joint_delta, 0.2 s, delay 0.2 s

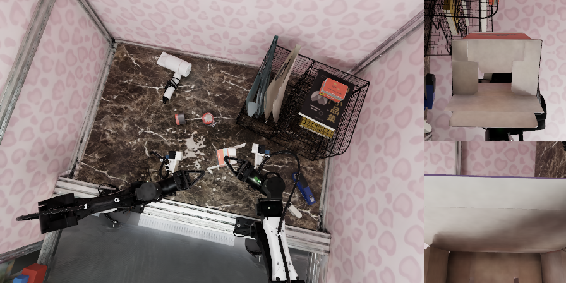R joints 13 55 24 26 -53 81, 246 -110 241, 40 91 -7, 4 -10 -99, 82. L joints -64 69 21 53 -6 -91, 182 -27 237, 53 -84 6, 1 8 100, 0. Camera 159 -73 1068, 17 4 -98, 20 -98 0

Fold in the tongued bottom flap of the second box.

R510472481506569519489 L472578575490455502500
